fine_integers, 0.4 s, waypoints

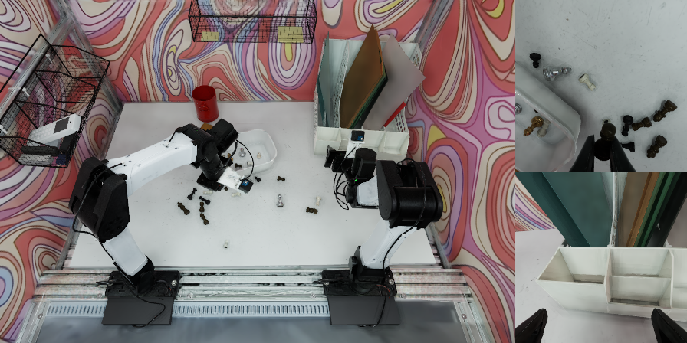R 413 -306 96, 94 6 -32, 2 -99 -11, 90. L 265 87 118, 10 -12 -99, -88 45 -14, 15. Camera -196 -28 879, 56 1 -83, 0 -100 -1
41301,-30623,9622,-24718,684,-17619,9020,26542,8686,11834,-16198,26573,-2458,1541

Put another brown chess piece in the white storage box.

41308,-30619,9640,-24711,680,-17625,9020,40259,2945,12019,-25887,18798,-6741,52
